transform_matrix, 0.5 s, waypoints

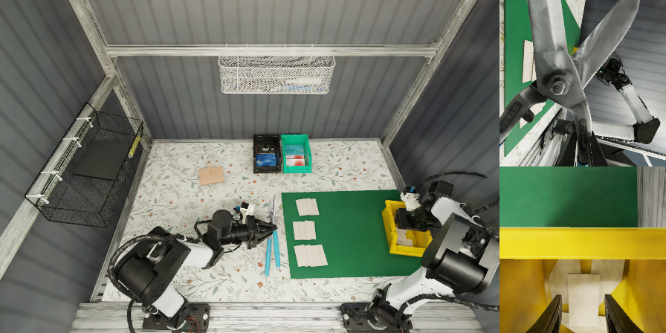R 285 -477 41, 23 -3 -97, -13 -99 -1, 39. L 233 2 128, 20 -97 -16, 20 -12 97, 13. Camera -108 61 900, 61 2 -79, 0 -100 -2
right matrix: 0.963 -0.132 0.233 0.285 -0.130 -0.991 -0.025 -0.477 0.235 -0.006 -0.972 0.041; gripper: 0.039
left matrix: 0.959 0.201 0.201 0.233 0.228 -0.118 -0.967 0.002 -0.171 0.972 -0.159 0.128; gripper: 0.013

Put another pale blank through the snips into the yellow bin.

right matrix: 0.964 -0.132 0.230 0.285 -0.129 -0.991 -0.027 -0.467 0.232 -0.004 -0.973 0.111; gripper: 0.053
left matrix: 0.959 0.200 0.201 0.232 0.227 -0.121 -0.966 0.002 -0.169 0.972 -0.161 0.128; gripper: 0.000
